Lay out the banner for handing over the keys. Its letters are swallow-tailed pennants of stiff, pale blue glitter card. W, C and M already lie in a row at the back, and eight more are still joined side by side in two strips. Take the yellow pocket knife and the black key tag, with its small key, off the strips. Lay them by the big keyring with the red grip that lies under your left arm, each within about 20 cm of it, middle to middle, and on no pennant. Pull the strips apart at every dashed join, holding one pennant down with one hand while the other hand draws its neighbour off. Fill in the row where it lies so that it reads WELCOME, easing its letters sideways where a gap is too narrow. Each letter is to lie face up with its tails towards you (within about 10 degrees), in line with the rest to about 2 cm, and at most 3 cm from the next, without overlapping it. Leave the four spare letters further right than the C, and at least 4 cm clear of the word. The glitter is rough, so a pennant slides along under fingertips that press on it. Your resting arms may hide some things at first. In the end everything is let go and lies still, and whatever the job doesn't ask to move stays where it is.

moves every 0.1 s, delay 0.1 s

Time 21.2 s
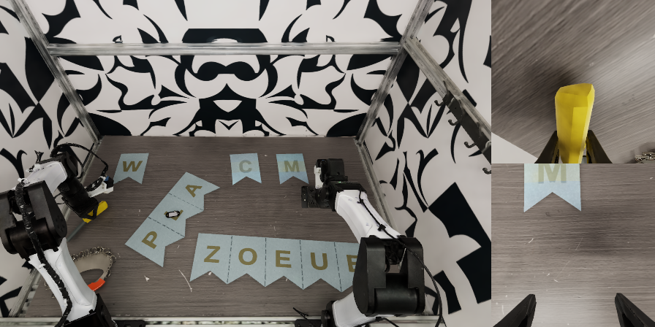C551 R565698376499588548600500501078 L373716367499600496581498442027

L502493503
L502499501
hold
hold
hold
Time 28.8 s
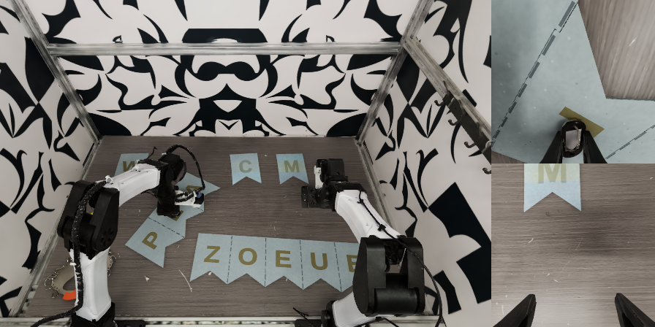C551 R565698376499588548600500501078 L442721372500600500513500401021

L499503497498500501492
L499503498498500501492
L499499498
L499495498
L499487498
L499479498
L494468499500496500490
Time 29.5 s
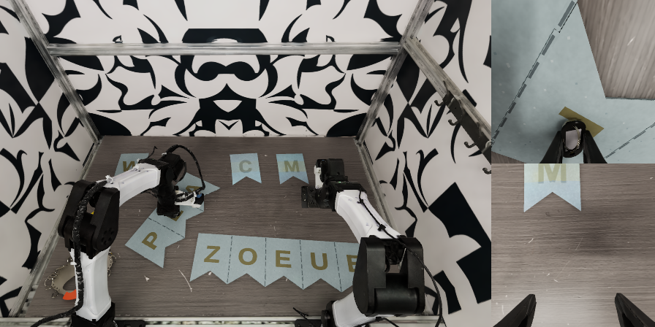C551 R565698376499588548600500501078 L442720371499600497513497401020

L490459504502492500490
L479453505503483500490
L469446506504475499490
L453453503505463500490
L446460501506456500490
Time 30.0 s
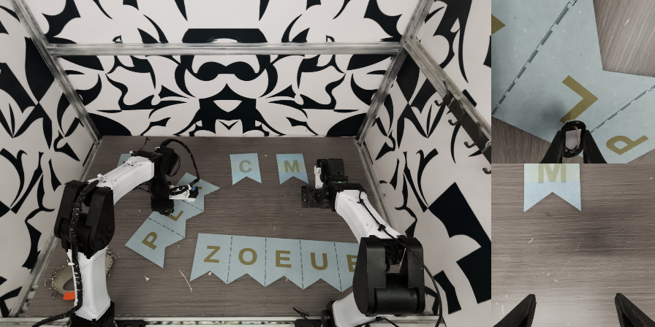C551 R565699376499588548600500501078 L434712371499600494532494405020

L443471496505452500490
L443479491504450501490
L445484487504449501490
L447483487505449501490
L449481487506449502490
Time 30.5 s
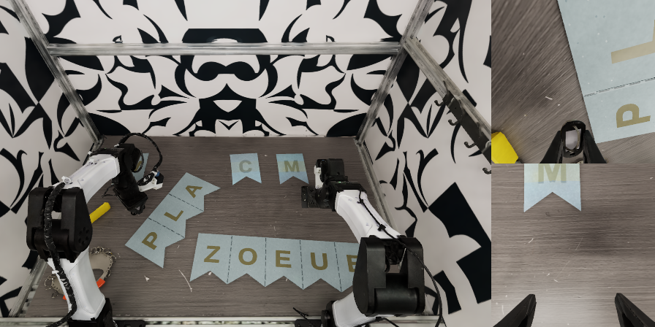C551 R565699376499588548600500501078 L411709366500600492581495441020

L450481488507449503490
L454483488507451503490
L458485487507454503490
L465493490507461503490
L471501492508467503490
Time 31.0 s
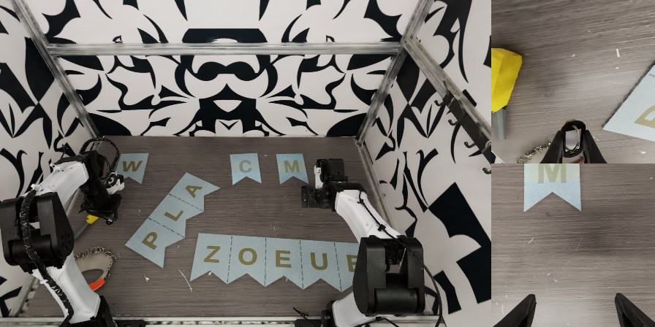C551 R565699376499588548600500501078 L394709359502600491600497496020

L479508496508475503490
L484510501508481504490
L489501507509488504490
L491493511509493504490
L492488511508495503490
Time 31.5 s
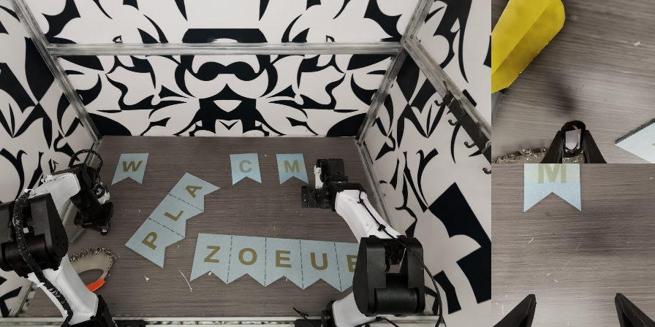C551 R565699376499588548600500501078 L390716355503600491599499517020

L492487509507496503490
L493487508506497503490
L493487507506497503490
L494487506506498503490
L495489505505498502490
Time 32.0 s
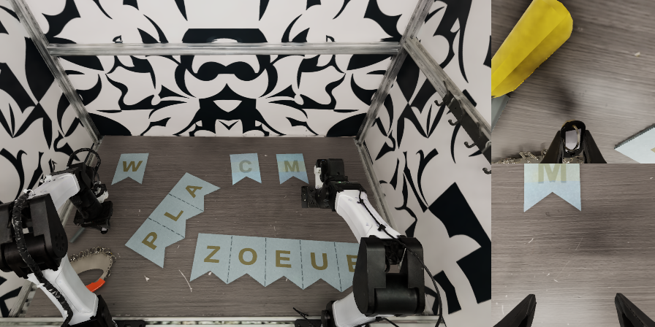C551 R565699376499588548600500501078 L389715356502600495598499520020

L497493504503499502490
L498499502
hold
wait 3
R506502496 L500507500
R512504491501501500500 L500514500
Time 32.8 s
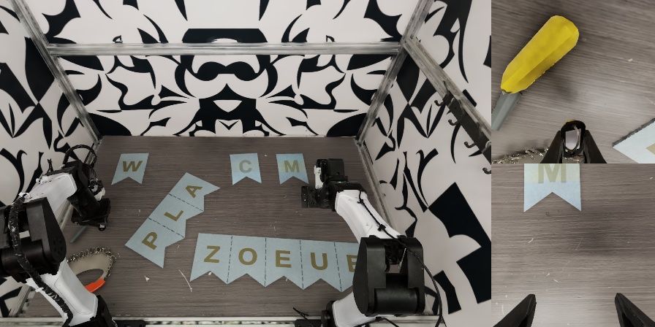C551 R565699376499588548600500501078 L388713357501600499598500521020

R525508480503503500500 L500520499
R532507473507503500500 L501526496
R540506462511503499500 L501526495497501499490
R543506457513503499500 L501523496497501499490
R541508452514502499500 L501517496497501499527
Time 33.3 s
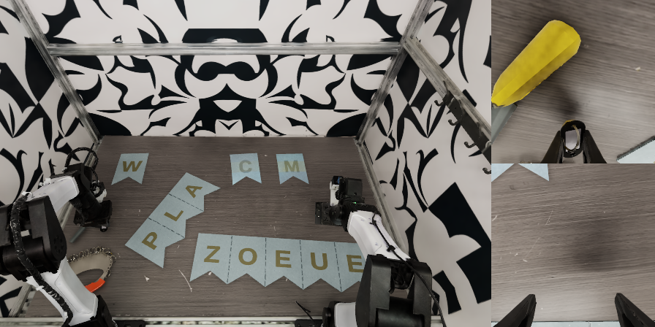C551 R580706360505587550600500491078 L388718358500600500598500521020

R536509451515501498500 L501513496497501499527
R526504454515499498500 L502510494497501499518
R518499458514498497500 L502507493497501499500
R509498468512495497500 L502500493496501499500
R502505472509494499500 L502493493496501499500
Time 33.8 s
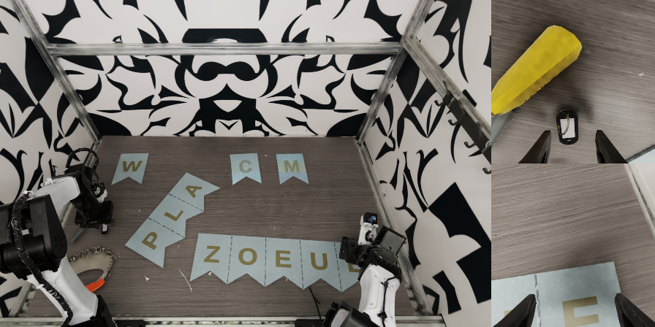C551 R595709338515577563598498478078 L388718359500600501598500521046

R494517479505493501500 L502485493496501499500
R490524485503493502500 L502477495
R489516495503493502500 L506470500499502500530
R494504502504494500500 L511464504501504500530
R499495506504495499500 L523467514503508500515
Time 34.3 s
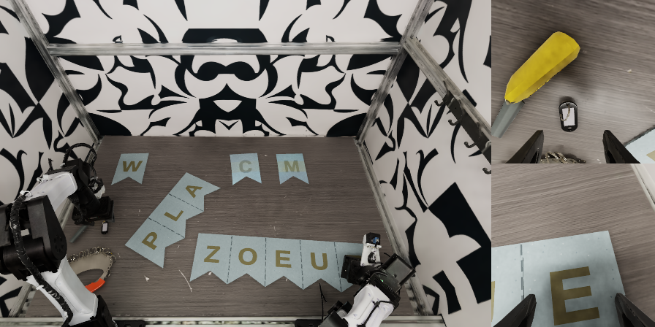C551 R594716330513576564598500481078 L388711360500600501598500520075

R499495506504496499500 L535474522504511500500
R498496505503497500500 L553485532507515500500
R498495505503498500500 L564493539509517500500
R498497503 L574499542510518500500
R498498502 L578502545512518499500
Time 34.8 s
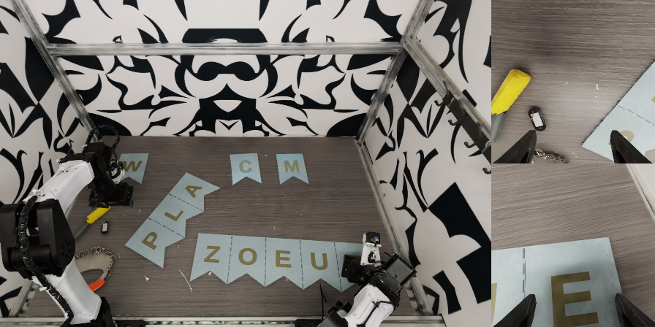C551 R594715331512574566599499483077 L408703373500599512600501499075

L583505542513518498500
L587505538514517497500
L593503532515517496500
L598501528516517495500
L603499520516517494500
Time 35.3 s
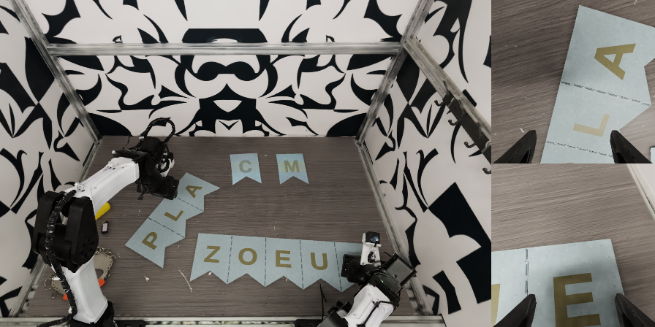C551 R594715332511573567599500483077 L445703384508596526596500471075

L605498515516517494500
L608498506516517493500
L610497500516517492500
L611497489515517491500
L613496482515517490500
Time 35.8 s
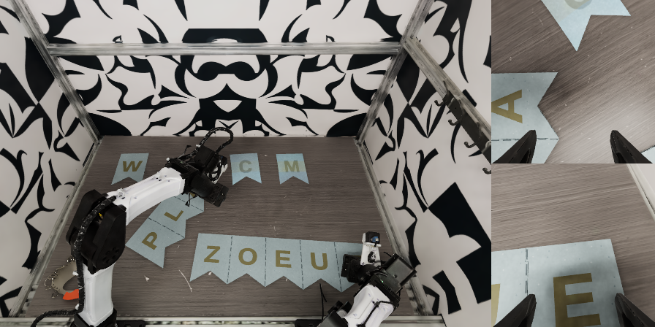C551 R594715332511573567599500483077 L488703381524590537584500446075

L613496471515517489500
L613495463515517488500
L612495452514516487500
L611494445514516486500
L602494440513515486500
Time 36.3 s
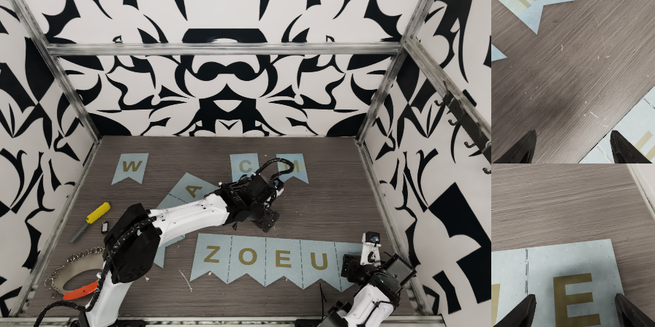C551 R594715332511573567599500483077 L532703360544581539566500425075

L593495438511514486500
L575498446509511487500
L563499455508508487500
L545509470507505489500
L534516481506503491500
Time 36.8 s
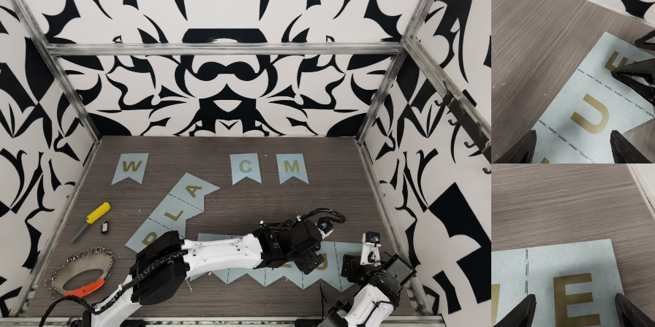C551 R594715332511573567599500483077 L560705333560572535550500413075

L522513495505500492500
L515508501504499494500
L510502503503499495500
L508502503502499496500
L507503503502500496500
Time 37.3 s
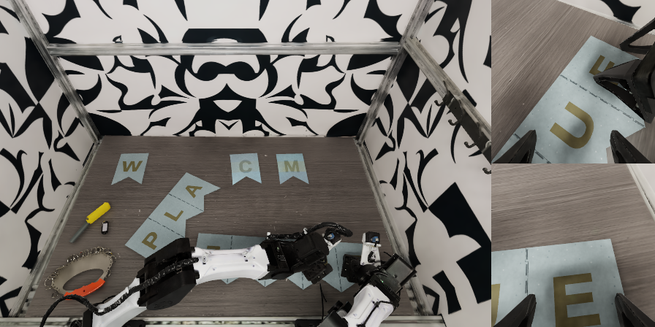C551 R594715332511573567599500483077 L564708332563569536550500413075

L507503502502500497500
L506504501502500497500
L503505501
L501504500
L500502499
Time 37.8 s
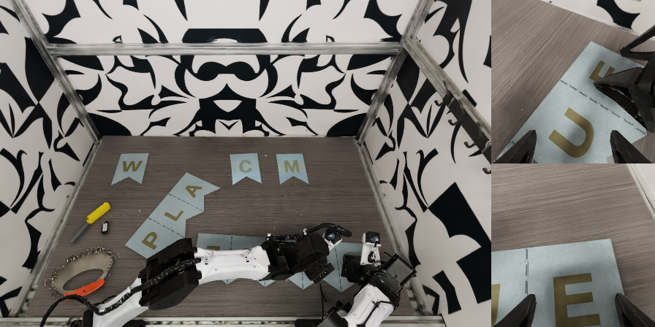C551 R594715332511573567599500483077 L565708333565566538550500413075

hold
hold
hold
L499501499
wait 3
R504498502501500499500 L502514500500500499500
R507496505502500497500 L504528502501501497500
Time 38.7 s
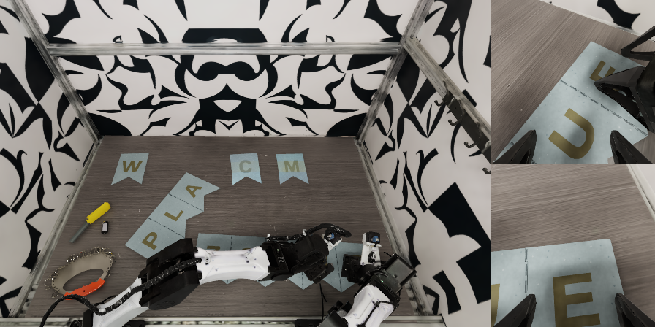C551 R594715331511573567599500483077 L565709333565566538550500414075

R503509502501499499500 L501538501500501500500
R500521499499499500500 L497542499499501503500
R495525495498499503500 L493533498498501505500
R491522492497499504500 L490527496497501506500
R498516489496501500500 L474551491494501516500
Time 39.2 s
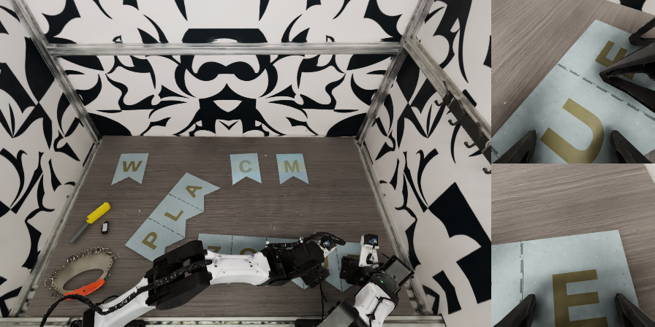C551 R594720332509575566599502484077 L565720333565566538550500413075

R499522482492503500500 L459574485491502525500
R504519484496503499500 L452582483490502528500
R509515488500502497500 L446590480489502531500
R519512490501503496500 L446589480489502532500
R525509493501503496500 L446588481488502532500
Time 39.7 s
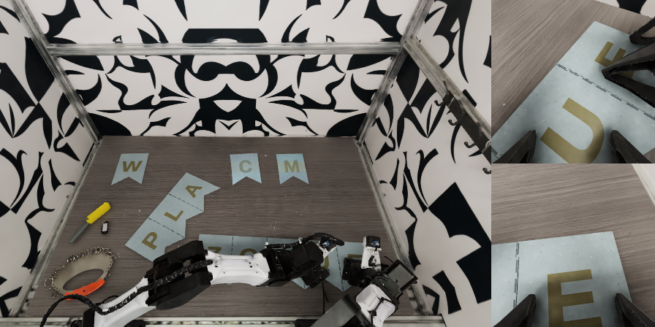C551 R597720331512571570598500483077 L565720333566565538550500413075

R525497505508500496500 L446588481488502532500
R524486516515498495500 L446588481488502532500
R520490520513501495500 L446588481489502532500
R516495522510504496500 L446588481489502532500
R510498527506505497500 L446588481489502532500
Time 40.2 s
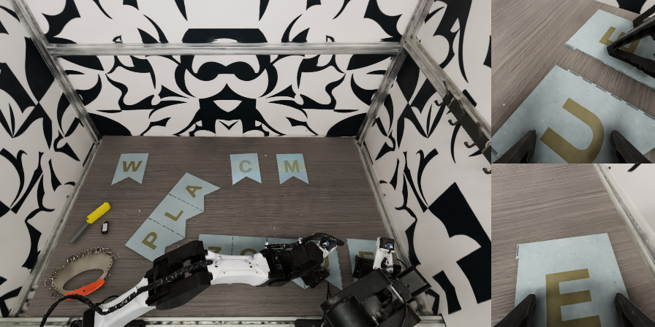C551 R606719335516563576598501479077 L565720333566565538550500413075

R505501529503505499500 L446588481489502532500
R503503534501505500500 L465562488492501522500
R503505537499505501500 L483536495496501512500
R502508540497505502500 L494517498498500505500
R500500500500500500500 L500500500500500500500
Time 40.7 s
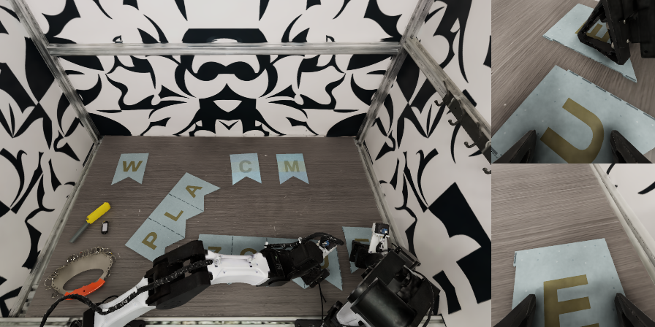C551 R607720346517561577598500479077 L565720333566565538550500414075

R500500500500500500500 L500500500
R502502480499503500500 L500501498
R495503493 L500501498
R492505497499497501500
R492504498 L500501498
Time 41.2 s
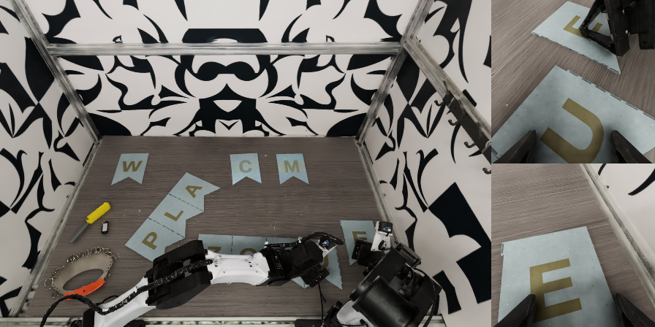C551 R608719347518562577597500477077 L565720334566565539551500414075

R493503498
R493503498 L500501498
R493503498 L500501499
R494502499
R496501499 L500501498
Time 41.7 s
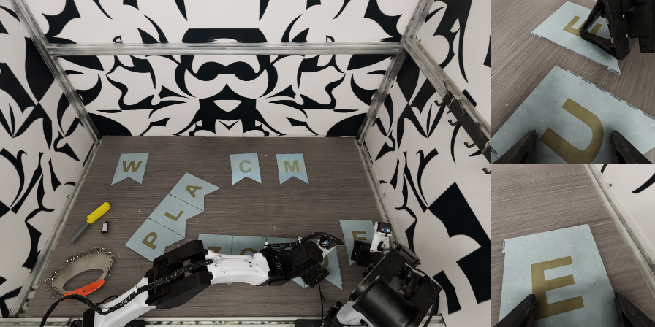C551 R607720347517562577598500478077 L565720334566565539551500414075

R497501499
R498501499
hold
R500489503 L503489500
R501477506 L505477502
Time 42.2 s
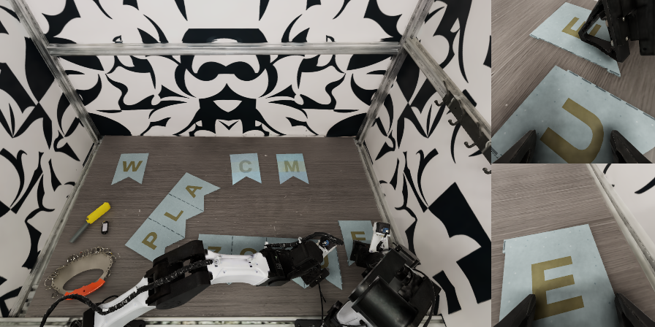C551 R606719346516562577598501480077 L565720333566565539550501414075

R503478506 L505478503
R507483506 L506479503
R506495502 L506482502500500497500
R505498501499503501500 L506484502500500497500
R507495503 L506484502500500496500
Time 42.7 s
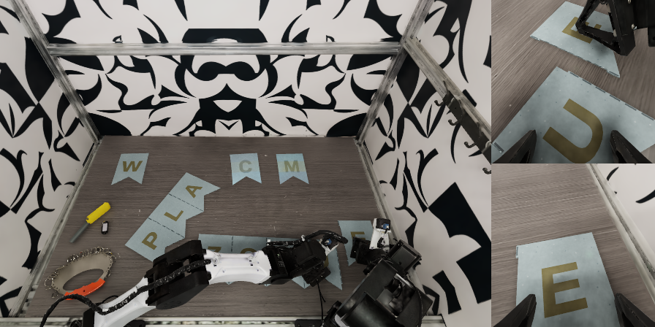C551 R605715347514562577598501481077 L565718333563568538550502414075

R508494504 L506485502500500496500
R508494504 L505487502500500496500
R507494503 L504488502500500496500
R505497502 L504489502500500497500
R503498501 L503490501500500497500
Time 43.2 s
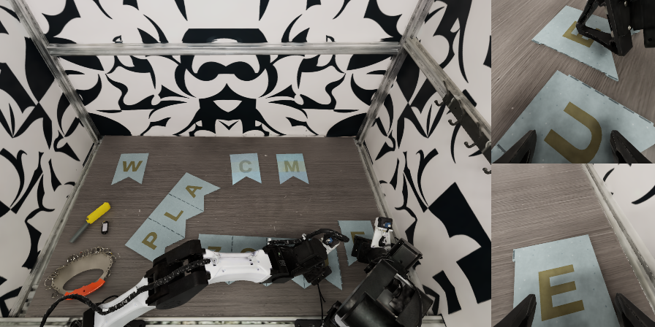C551 R607714348516562577598501479077 L566716334563567539551502414075

L503491501500500497500
L502493500
L502493501
L502493501
L502493501
L501494501
L501494500
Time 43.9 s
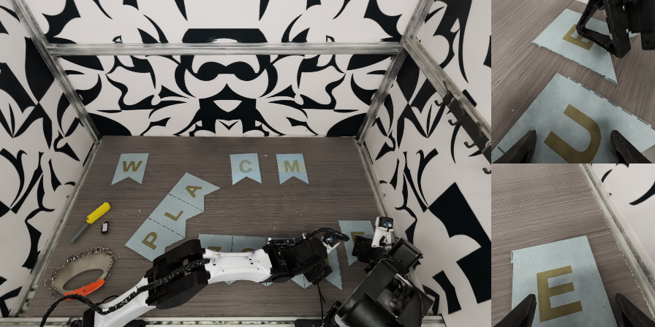C551 R607714348517562577598500479077 L566716334564566538551501414075

L501495500
L500497500
hold
L498502499
L498502499
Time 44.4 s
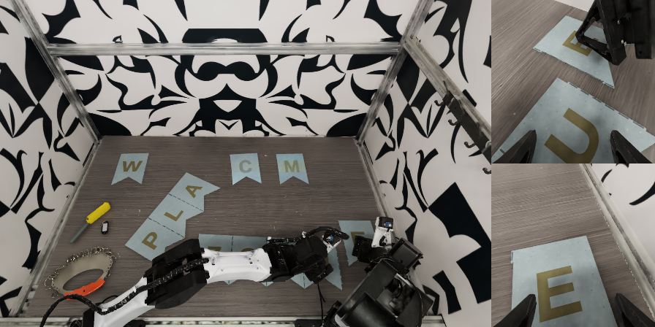C551 R607714348517562577598500479077 L567714334566565538551500414075

L498502500
L498502499
L498502499
L498502500
L499502499
L498504499
L498505499
L498506499
L498506499
R498497506501502500500 L493495505500499501500
R496493511503504499500 L487484511500497501500
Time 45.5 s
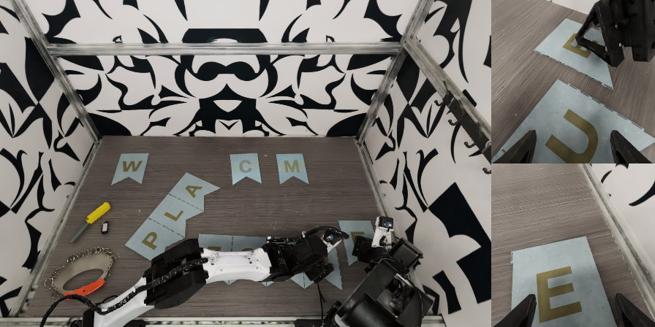C551 R607714348517562577598500479077 L567713334566565538551500414075

R493494515505503498500 L474478525500493501500
R494497516506503496500 L463475538501489501500
R493515505502502500500 L444485556501483501500
R491534493496501505500 L430497568500478502500
R491535485493502507500 L422505569501475502500
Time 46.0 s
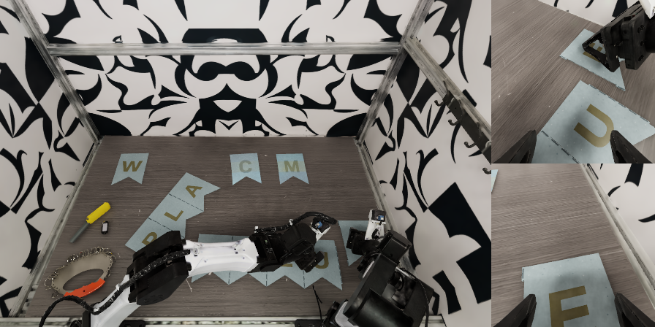C551 R603716354516559579598500481077 L552704345562564545559500419075

R492526484493502506500 L422503565502474501500
R497510491497503503500 L424498557503475499500
R499508493498503502500 L425494552504475498500
R500508497498504502500 L423493548504475497500
R502508501498504502500 L421496544504474498500
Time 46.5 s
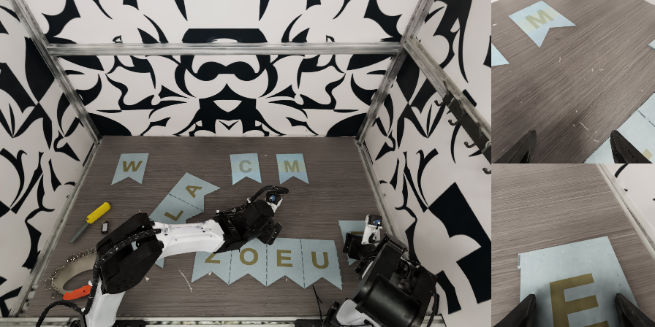C551 R602719353515561577598502480077 L521706364545565561580501440075

R503509508497505502500 L420498539504474499500
R503510514496505503500 L420499534503474499500
R502512522495504503500 L420500528503475500500
R502514526494505504500 L419499524503474500500
R496518530493504504500 L419500518503474500500
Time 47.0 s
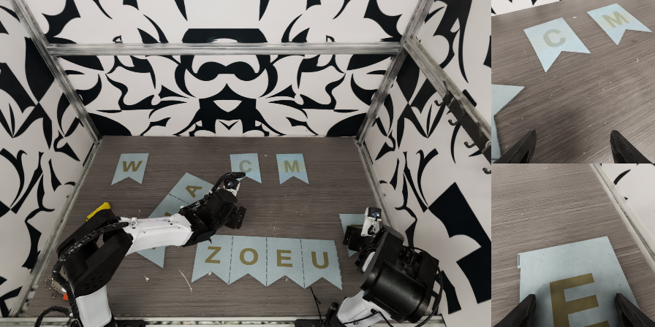C551 R604720363516561578598500479077 L490705374526564573594501465075

R490521531491504505500 L419500514503474500500
R482525524490503505500 L419502508503474501500
R478528516488502506500 L420502505503474502500
R471531504487502506500 L426505501502475502500
R464533497485501505500 L432507498502476502500
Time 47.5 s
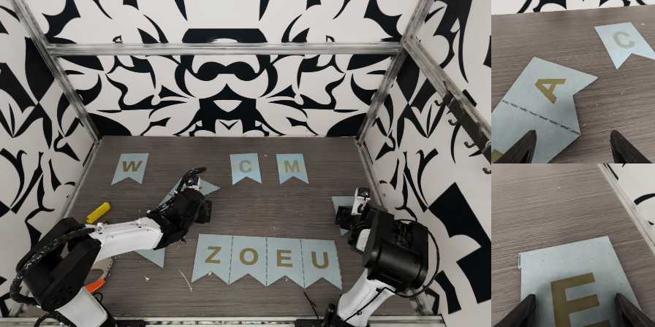C551 R599720380514561578598500482077 L460704375505561579600501493075

R462533491485501505500 L443514496501479502500
R464534487485500505500 L450521495501482502500
R473533483485501505500 L462528497501485502500
R478533481486500504500 L470531499501488502500
R491524485490503503500 L481522503501491502500
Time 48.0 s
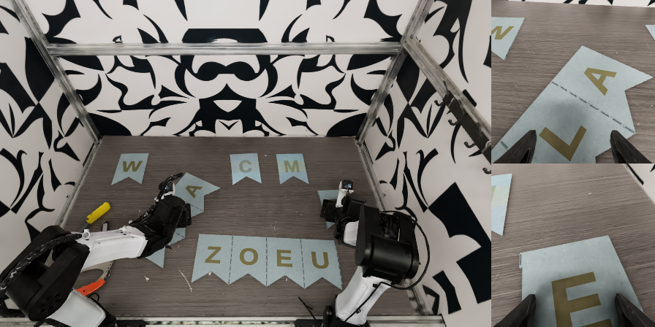C551 R588720385512561578599500485077 L445709372492560579599500510075

R503514491495505501500 L485517504500493503500
R506506495498504501500 L487511504500494503500
R505498501502503500500 L487510503499494503500
R503497499501502500500 L487513501498494504500
R504496497500502500500 L486514500497494504500
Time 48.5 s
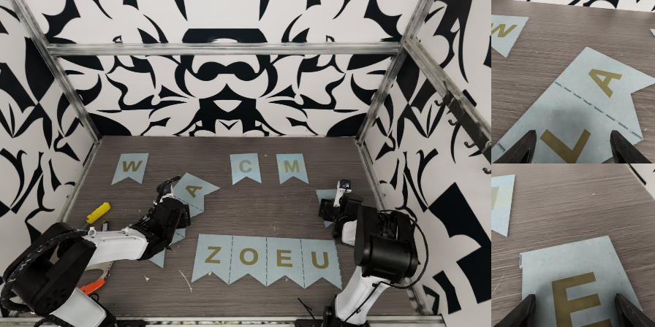C551 R587719385512561579599501484077 L444711373490559580599499513075

R504496497 L489512500497495504500
R504496497 L493507500498497502500
R504496497 L497503500
R504496497
R504496497
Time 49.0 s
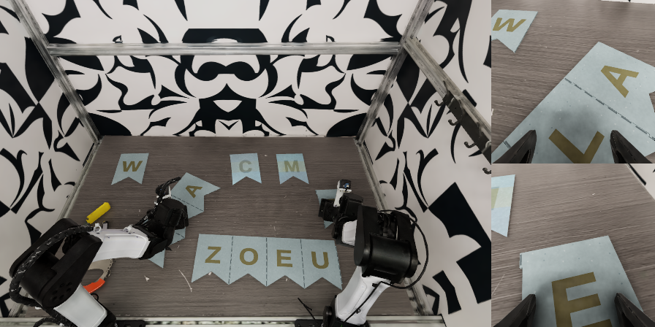C551 R587719385512561578599501484077 L441713373485560579599502517075

R504496497
R503497498
R502500498
R501502498
R500502499
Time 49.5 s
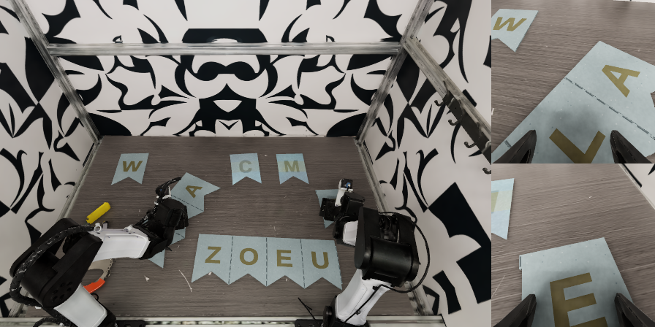C551 R588718385513560579599501483077 L441714373485560578599503517075

R500502499
R499502499
hold
R499502499
hold
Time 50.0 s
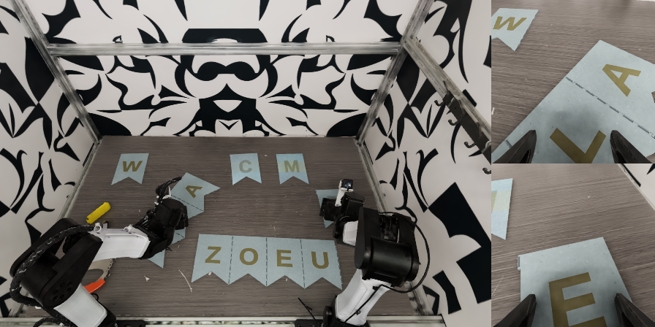C551 R588718385514561578598501482077 L441714373485560578599503517075

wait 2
R499506498499500500500 L504504502502501499500
R499510498 L507508503503502498500
R498516493495500501500 L505518501501502500500
R497522489492500501500 L502525497499502501500
R498522489492501502500 L501524491497503501500
